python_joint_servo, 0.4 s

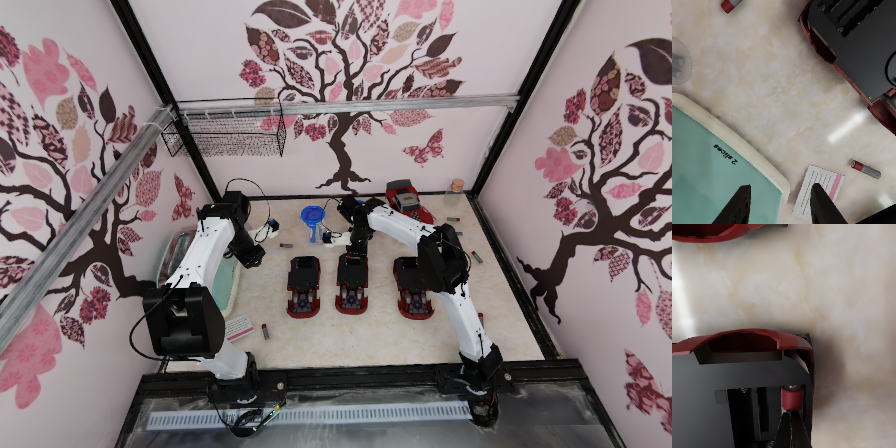R joints 36 133 115 -63 -6 -47, 387 -3 71, 6 18 -98, 99 -12 4, 0. L joints 1 90 80 -71 1 46, 310 304 181, 18 0 -98, -70 -70 -13, 40. Camera -150 49 860, 65 0 -76, -3 -100 -3
right.servo_j([0.627, 2.318, 2.012, -1.108, -0.106, -0.821])
right.gripper.move(0.000)
left.servo_j([0.018, 1.565, 1.403, -1.238, 0.011, 0.797])
left.gripper.move(0.040)

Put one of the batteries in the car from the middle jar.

right.servo_j([0.587, 2.065, 1.729, -0.960, -0.105, -0.793])
right.gripper.move(0.015)
left.gripper.move(0.039)
